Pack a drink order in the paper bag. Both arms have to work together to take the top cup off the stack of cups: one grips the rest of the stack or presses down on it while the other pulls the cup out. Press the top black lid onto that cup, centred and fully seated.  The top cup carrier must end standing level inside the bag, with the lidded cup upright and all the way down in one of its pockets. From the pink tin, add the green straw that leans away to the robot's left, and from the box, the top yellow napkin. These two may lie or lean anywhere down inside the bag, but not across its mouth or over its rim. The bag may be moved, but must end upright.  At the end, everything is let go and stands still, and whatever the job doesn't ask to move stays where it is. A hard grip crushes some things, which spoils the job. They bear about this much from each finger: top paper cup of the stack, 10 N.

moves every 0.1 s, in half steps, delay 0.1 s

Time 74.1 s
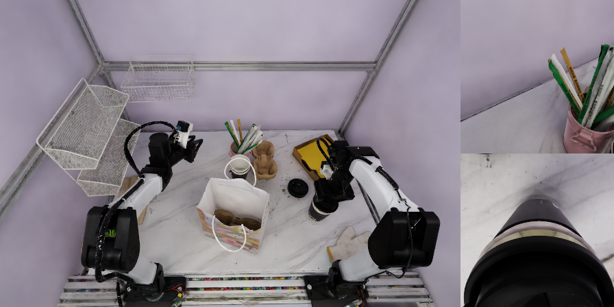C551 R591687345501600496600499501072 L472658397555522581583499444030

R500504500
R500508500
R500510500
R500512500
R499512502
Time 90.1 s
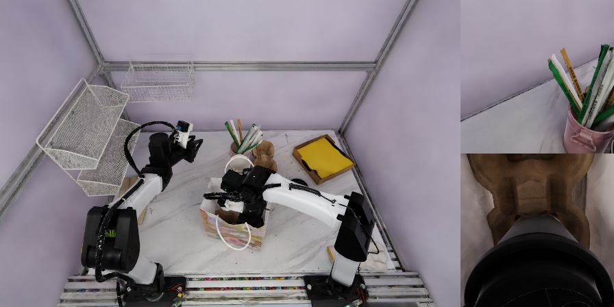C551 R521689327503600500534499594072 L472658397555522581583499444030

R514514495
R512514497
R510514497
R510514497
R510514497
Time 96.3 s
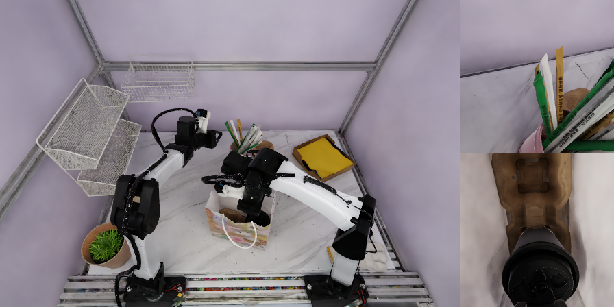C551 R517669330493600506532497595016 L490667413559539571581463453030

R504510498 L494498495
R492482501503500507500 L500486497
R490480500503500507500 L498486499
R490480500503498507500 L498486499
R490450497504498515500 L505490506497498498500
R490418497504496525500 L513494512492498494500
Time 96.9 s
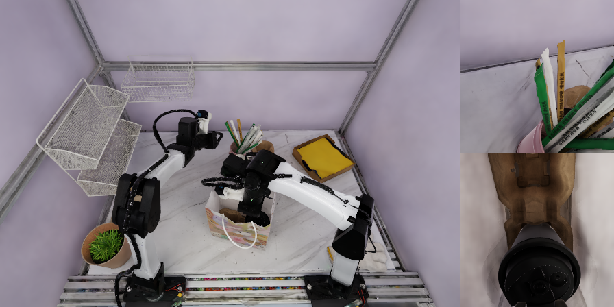C551 R519672329497600504531497595016 L490669413559540570580463454030

R490402493503496530500 L519496518487498493500
R499392487504496532500 L525506528483496493500
R508388481506496536500 L530528527476496492500
R510394480506496536500 L526540521473496493500
R520394475508496537500 L516538512478496496500
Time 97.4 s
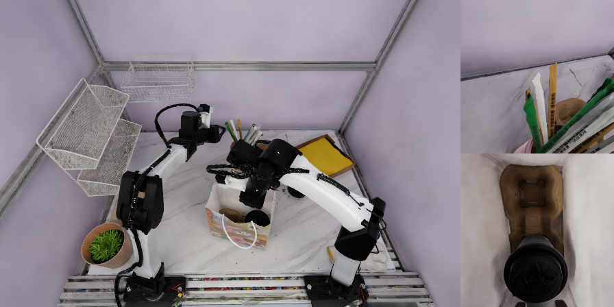C551 R516660331483598508531497595016 L493665417560539570579459455030

R526402474508496537500 L508528506484496498500
R528414475506496536500 L502520504488496499500
R518436478505496528500 L504514505493498500500
R512450479504496525500 L504514505494498501500
R506460482504496522500 L504514505
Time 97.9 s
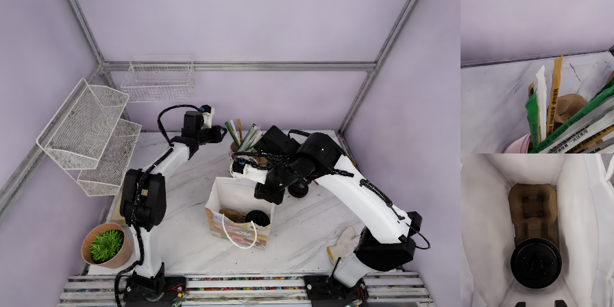C551 R523644329465593514532498595016 L495668418560543567579454460030

R505462486504496522500 L504514505
R504454488506496526500 L502512504
R503454490507496525500 L499508502
R501458488505496524500
R498460489505496521500
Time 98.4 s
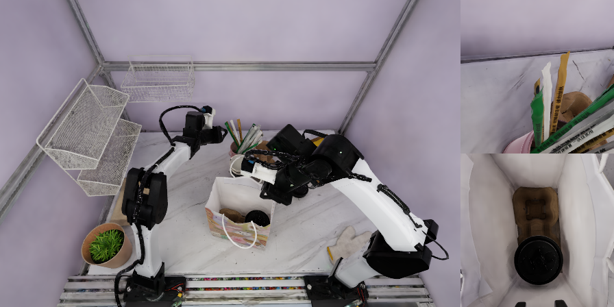C551 R526641327459590515532499595016 L495670418559545567579453461030

R497464490505496521500 L500496500
R497464490505496521500
R494468491504496518500
R491468491506496516500
R489472495504496515500
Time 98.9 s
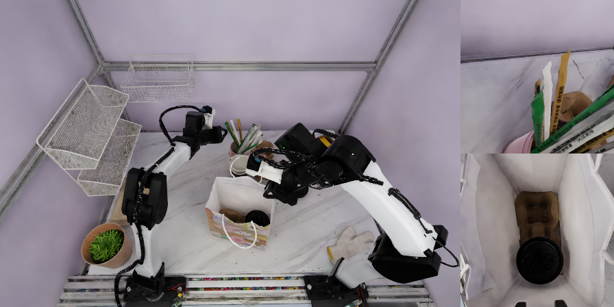C551 R528639327455588515532500595016 L495670418559545567580453461030

R489474495504496515500
R489474495504496515500
R489474495505496514500
R491478496503498512500
R492484497504498508500
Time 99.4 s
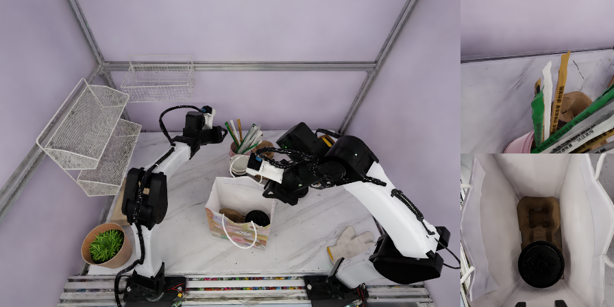C551 R527637326452586516531500595016 L495670418559545567580453461030

R496490499
R497496500
hold
hold
hold
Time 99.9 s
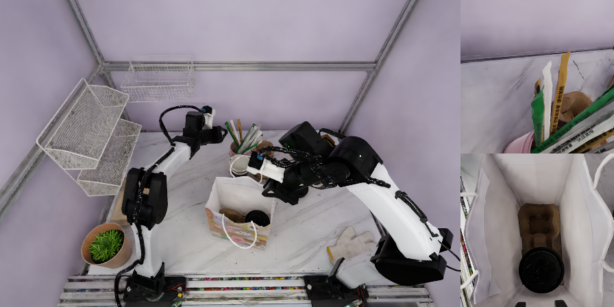C551 R526636326449585517530499595016 L495670418559545567580453461030

R522500521499510502500 L504500505
R543500543500520503500 L509504509
R561500559500528503500 L512508514
R547504544502522501500 L512512514
R544510542499518502500 L511522515
R546518546499518502500 L513524517497498500500
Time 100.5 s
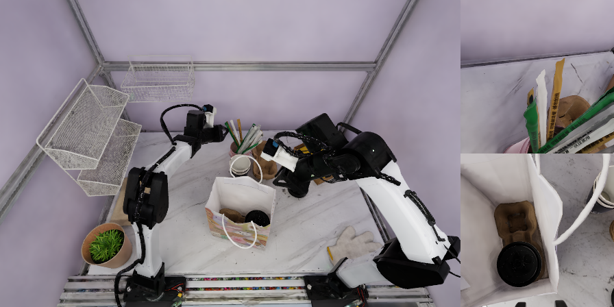C551 R535635334451583525544499590016 L497669419559544567579454461030

R556522555499520502500 L513522519
R543518543500514500500 L511518515
R541522539502510501500 L511518515
R542528540502508501500 L510518517499498502500
R552538547499510502500 L513518519
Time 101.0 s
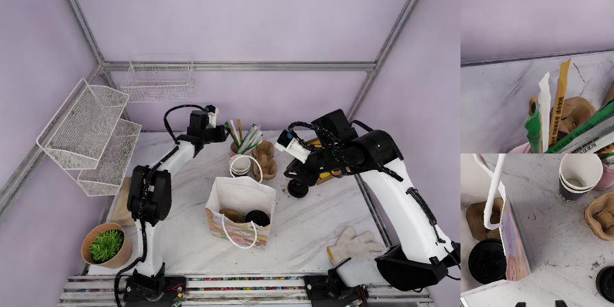C551 R546638344454583531556500583016 L498671422559545567580454461030

R540528541500506500500 L511518515
R535530540500504500500 L512522514
R538536542500504500500 L511524515499496502500
R548548549497506500500 L513524519
R540540541 L512522514
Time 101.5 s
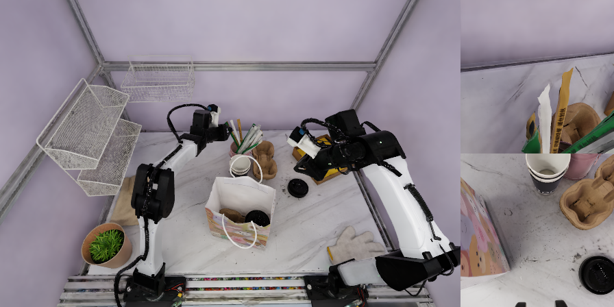C551 R555643351456583535562500578016 L500672424558545568580454462030

R537538541500504500500 L507516510
R539544548497504500500 L501512508
R549554555496506499500 L500508507
R539546545496506499500 L500508507
R537548544496504499500 L500508507500500500492
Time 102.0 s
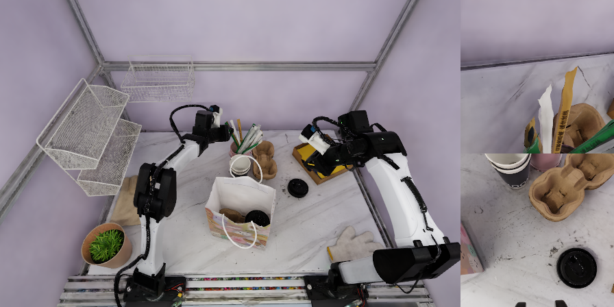C551 R567650361460582540569499572016 L502674425557546568581455463030

R542548545496506502500 L500508507500500500492
R550554553496508502500 L501506506500500500484
R542550545494506501500 L499504502500500500486
R539550545494506501500 L499500502500500500488
R542548545494506501500 L499498502500500500492
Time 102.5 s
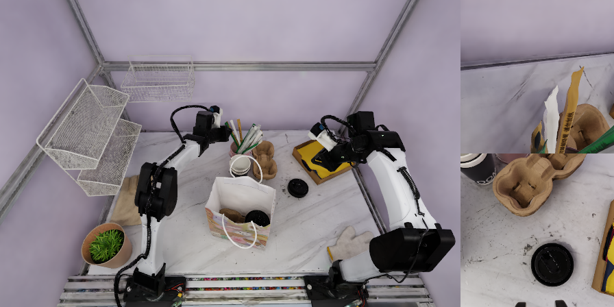C551 R577657369463582543574499567016 L502675426557546568581455463009

R551556552494508501500 L500498500500500500494
R542552540493506503500
R542552540493506503500
R543552543495508504500
R553556550496510502500
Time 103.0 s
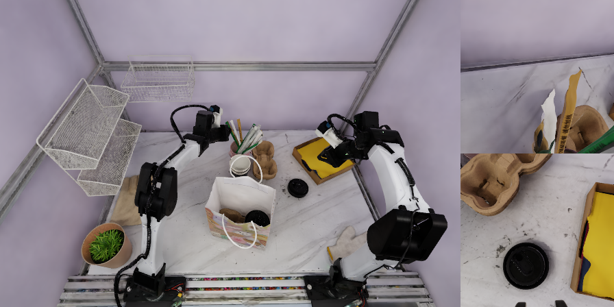C551 R587663378466582545578499562016 L502675426557546568581455463005

R540550541494508501500
R541550542494508501500 L494492501
R544548544494508501500 L490480503
R556552553496510502500 L488470503
R547542544496508502500 L490478500
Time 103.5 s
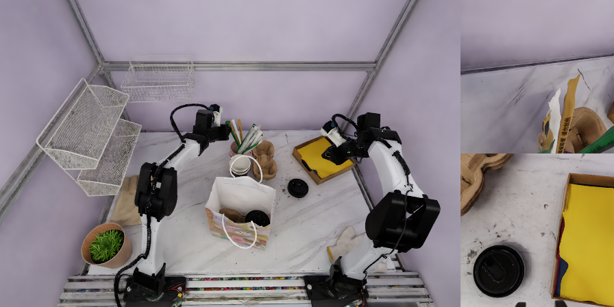C551 R596671386469583546583500556016 L502673426557545569581455462005

R549538545499510502500 L484472498500500503497
R548536549500508500500 L478466496501502506497
R557540558500510500500 L475450497503502507497
R541540546497508500500 L478450496504502508497
R547544544496510502500 L480444490507502510497
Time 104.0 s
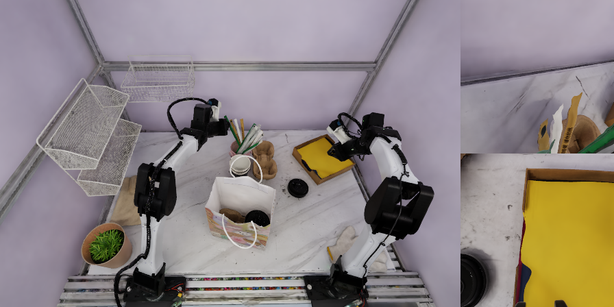C551 R606678395472583549586499550016 L500666428556544570581456462005

R549544545496512502500 L484444481508502513497
R561546556497514500500 L484432478514500515497
R548542542496512502500 L484430478513500512497
R551546539494514501500 L485414469521500512497
R551548542494514501500 L485400462527498514497
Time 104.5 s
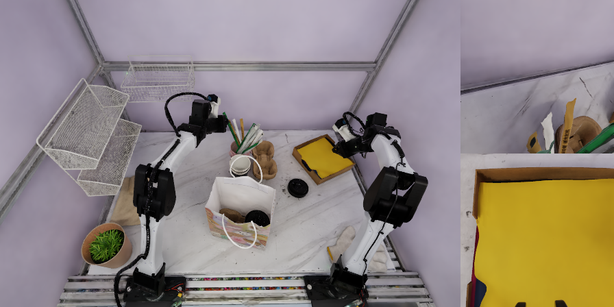C551 R616684404475583551589500545016 L499663428554546571583462460005

R560548550496516499500 L487392456531498515497
R552548540494514501500 L489408457526498511497
R548550532492514501500 L495432459525500510497
R540542526492512501500 L497454463521500508497
R536538526494510501500 L496466465519498508497
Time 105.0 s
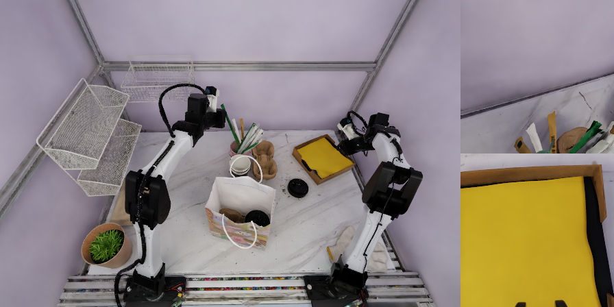C551 R625690412478582553592499539016 L497649423551538577586472457005

R530540517492510501500 L496460468518498506497
R526540511492510501500 L497450470521498505497
R525536510492510501500 L495446472519500504497
R521534508492508501500 L494450474518500503497
R520532510492508501500 L494456474516500502497
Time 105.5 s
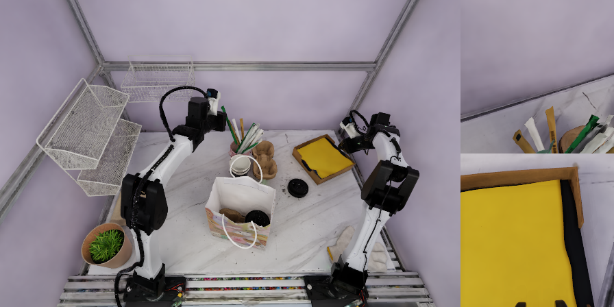C551 R629693416480582554593499536016 L497647420549536579587478456005

R521534508492508501500 L495462472515500503497
R518536506490508500500 L497462473515500503497
R516536499489506502500 L498462476513500502497
R512534497489506502500 L496464478512500501497
R507532493489506502500 L495468479510500503497
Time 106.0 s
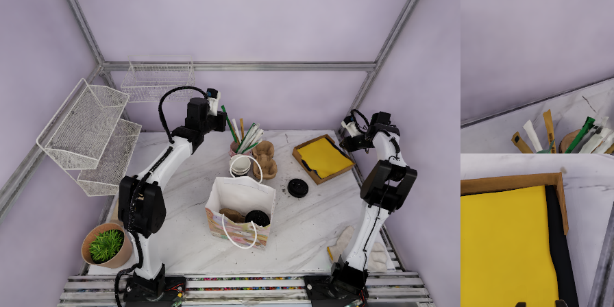C551 R632693419482581555594498534016 L497645419549533581587480455005

R504532491489504502500 L497470480509500501497
R504532491489504502500 L497472480509502501497
R504532491489504502500 L498472479509502501497
R504530491489504502500 L497472483507502500497
R503522492490502503500 L500478490
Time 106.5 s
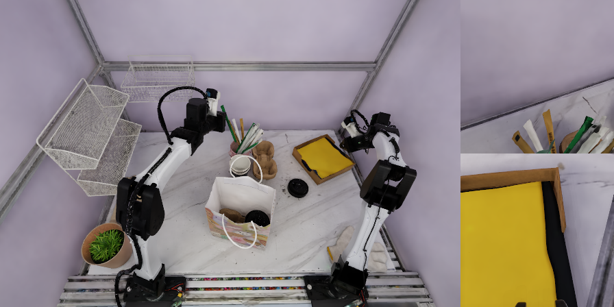C551 R632696419482582554594499533016 L497643417549532581587482455005

R501508496 L500492497
L500506500
R498494499 L502512501
R500494500 L500512503
R500494500 L500510503
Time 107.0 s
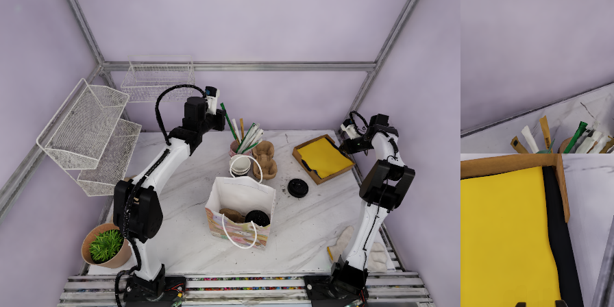C551 R633698418482584551595501532016 L496640416549529582587483454005

R500494500 L500510503
R499496502 L500510503
R499496502 L500508503
R499496502 L500508503
R500496500 L499508502
R499496502 L499508502
R499496502 L499478464499508504497
R499496502 L495448428503518507497
R499496502 L493418394504526508497
R499496502 L495384370509532509497
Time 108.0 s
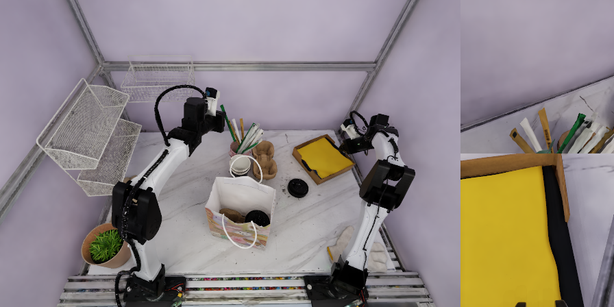C551 R633698418482584551595501532016 L496641414550531581587484453005

R499496502 L495374363511534508497
R499496502 L497386364509536509497
R500496500 L497396370505536511497
R500496500 L497400370505538511497
L498404363502538511497
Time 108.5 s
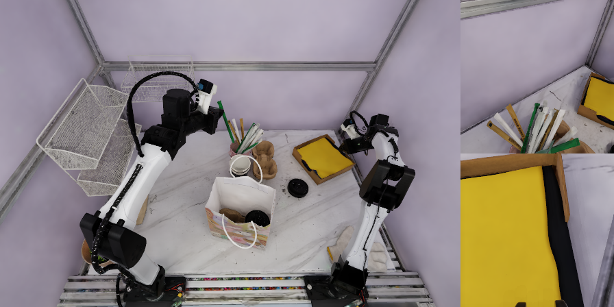C551 R633698418482584551595501532016 L495619392562529573578491438005

L497408357502540511497
L497430364499540512497
L498452373497538510497
L498474380492538511497
L498490410491528509497
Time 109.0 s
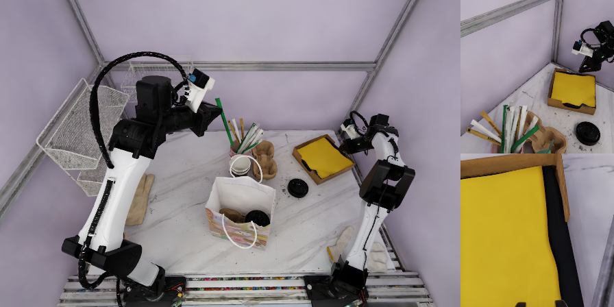C551 R633698418482584551595501532016 L495600368575529559562499421005

L499494408491530509497
L499506406491534509497
L500502394491538509497
L501502385493542510497
L502502378493544510497
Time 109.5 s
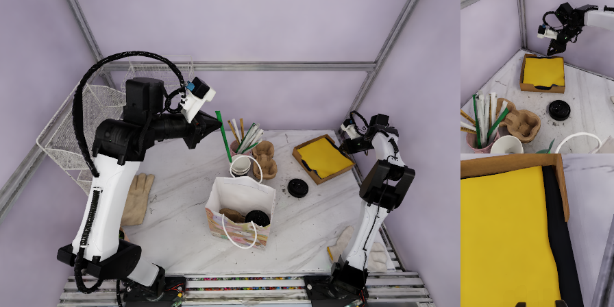C551 R633698418482584551595501532016 L495599353582536544547500412005

L503510386491542509497
L518542414487538515497
L530568438485536521497
L537578455486532522497
L536590477487526525497
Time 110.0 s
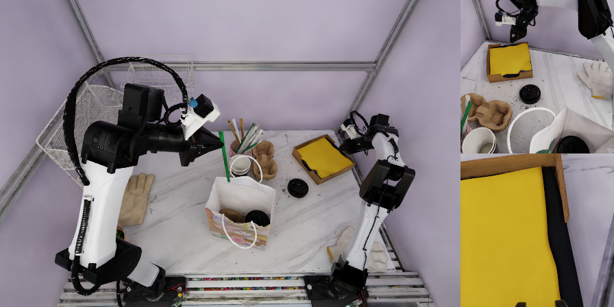C551 R633698418482584551595501532016 L498602338586543525527502404005

L535598493489522526497
L533596499490520527497
L525574503492514521497
L525574503495514521497
L526582499495514521497
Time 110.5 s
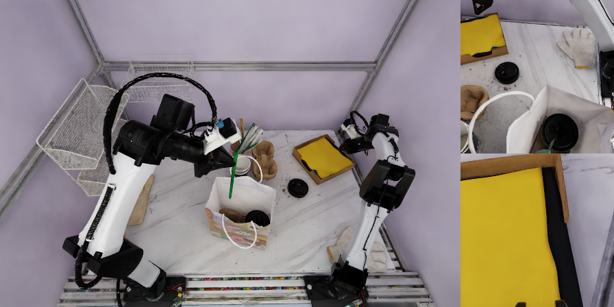C551 R633698418482584551595501532016 L505617336582557511513500401005

L530592497496518522497
L523570499498514516497
L522566501501516516497
L524572500503516517497
L532590496499520522497
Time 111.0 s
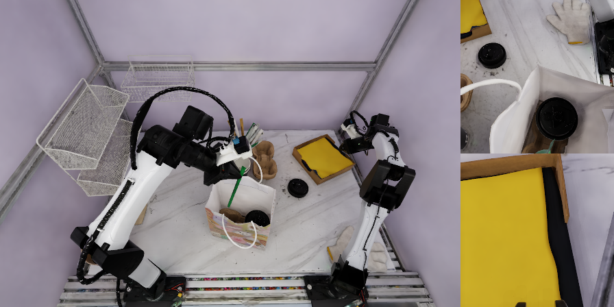C551 R633697418482584551595501532016 L510631335575566503504500400005

L526576499497516518497
L522576501498516516497
L518578496499518514497
L521592488498522516497
L517572490498518513497
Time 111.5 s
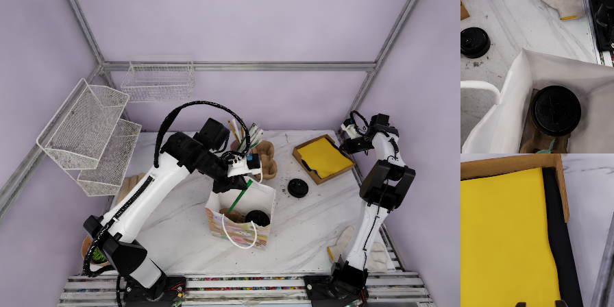C551 R633697418482584551595501532016 L515646334568574495492500400005

L516576492499516512497
L513580492500516510497
L513588485499518512497
L514584488499514512497
L517580493502510511497
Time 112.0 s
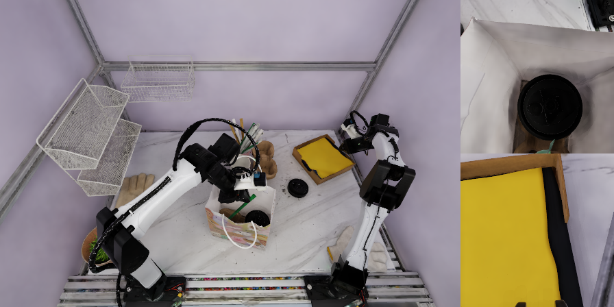C551 R633697418482584551595501532016 L518661331561578488482499402005

L512560497499506509519
L506538499497502508519
L502518501496500505515
L498512496
L496512492495500504500
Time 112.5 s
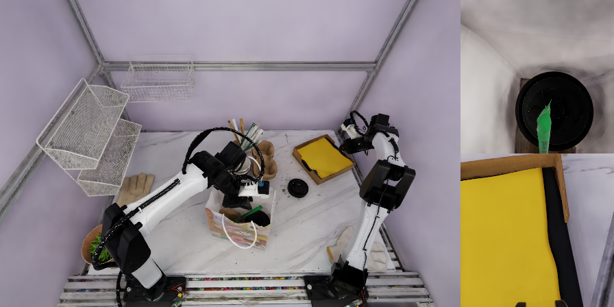C551 R633697418482584551595501532016 L520668332558580489479502402022

L496512492492500504500
L496512492492500504500
L496510492492500504500
L479476495493502503500
L464440499
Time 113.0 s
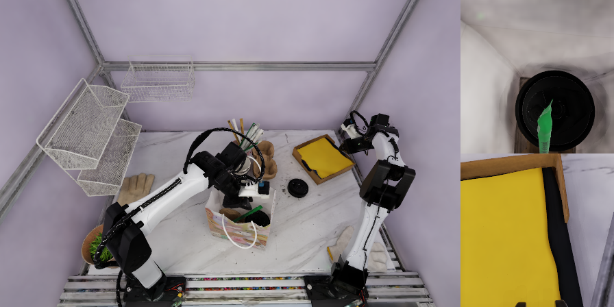C551 R633697418482584551595501532016 L520670331557581488479500402022

L449404505498498496500
L440384511500496490500
L424390507494490484500
L411394500490484476500
L410408499491480471500
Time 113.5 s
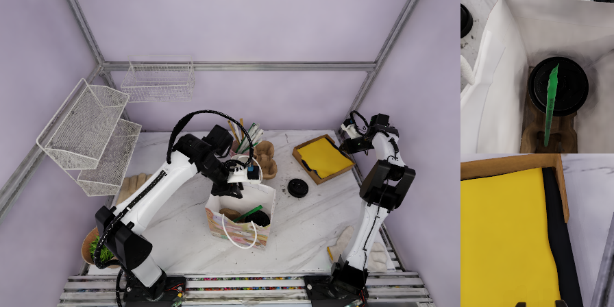C551 R633697418482584551595501532016 L510655336559580490484500401022

L415410498497478466500
L439422493502484470500
L443438501505482469500
L441452510505478469500
L454466509501482474500
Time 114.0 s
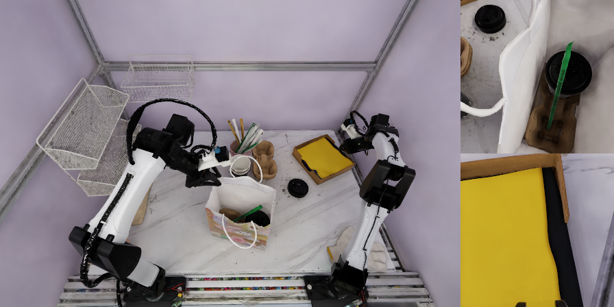C551 R633697418482584551595501532016 L495644340570571500500500400022

L453464518507478473500
L451462524511476471500
L461466516510480475500
L454462523511476474500
L451460527513474472500
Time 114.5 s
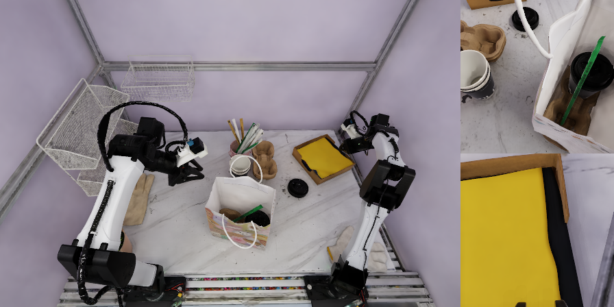C551 R633697418482584551595501532016 L481642346576563516521499402022

L460466521509480474500
L456464523510478475500
L463462520510480475500
L462464519510480475500
L473466513511486481500
